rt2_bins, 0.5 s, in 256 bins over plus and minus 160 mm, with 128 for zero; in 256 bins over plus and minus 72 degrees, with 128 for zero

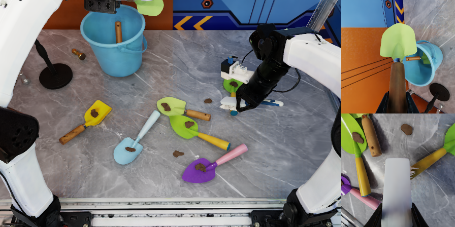R 312 -212 111, 3 20 -98, 72 -69 -12, 32. L 444 127 375, 75 -14 -65, -64 11 -76, 21. Camera -116 4 720, 55 -1 -84, -1 -100 0

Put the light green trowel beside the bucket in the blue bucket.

0 128 128 128 128 128 128 255 160 157 100 167 132 125 255
